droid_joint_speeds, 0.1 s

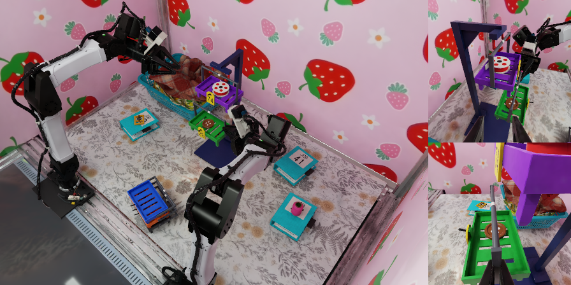R joints 9 104 81 -22 -70 -46, 398 -87 247, 10 97 -24, 99 -10 4, 8. L joints -2 97 97 -34 67 31, 404 140 368, 30 -93 -21, -95 -31 1, 30. Camera -173 -534 1025, 49 43 -76, 65 -76 -1

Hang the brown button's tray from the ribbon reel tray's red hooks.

[-0.02, 0.21, 0.31, -0.16, -0.03, -0.08, 1.00, 0.00, 0.00, 0.00, 0.00, 0.00, 0.00, 0.68]
